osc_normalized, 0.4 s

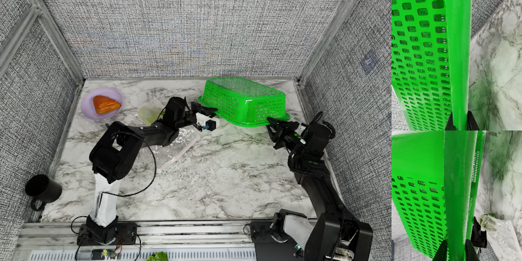R 344 -276 213, 85 47 -23, -33 15 -93, 17. L 434 -86 155, 40 -90 -17, -50 -6 -87, 11. Camera -106 13 894, 52 -2 -85, -2 -100 2

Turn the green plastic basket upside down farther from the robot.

[-0.003, -0.002, -0.017, -0.007, 0.012, 0.009, 1.00, 0.001, 0.003, -0.003, -0.001, -0.007, -0.004, 1.00]
